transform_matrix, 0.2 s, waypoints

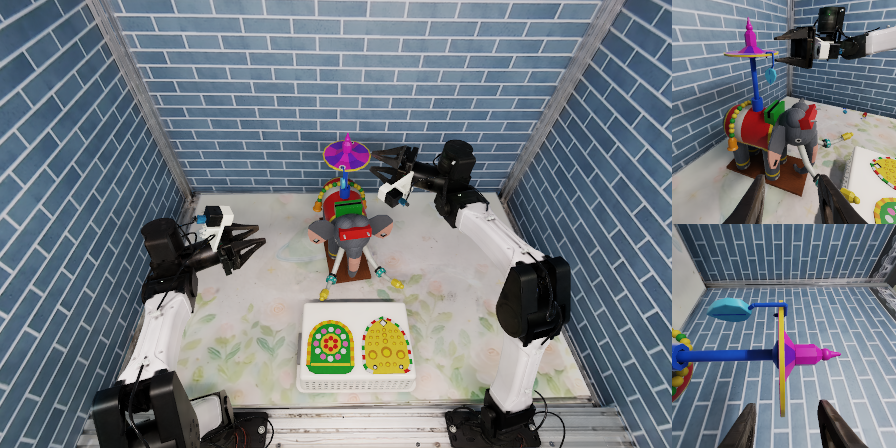R 505 -47 364, 41 91 1, -1 0 100, 43. L 326 227 302, 49 -87 -6, -87 -49 0, 39. Camera -123 63 882, 64 -2 -77, -1 -100 1
right matrix: -0.913 -0.009 0.408 0.505 0.408 -0.003 0.913 -0.047 -0.007 1.000 0.006 0.364; gripper: 0.043
left matrix: 0.034 -0.871 0.491 0.326 -0.052 -0.492 -0.869 0.227 0.998 0.004 -0.063 0.302; gripper: 0.039

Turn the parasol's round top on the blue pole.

right matrix: -0.910 -0.003 0.414 0.513 0.414 0.000 0.910 -0.031 -0.003 1.000 0.001 0.359; gripper: 0.044
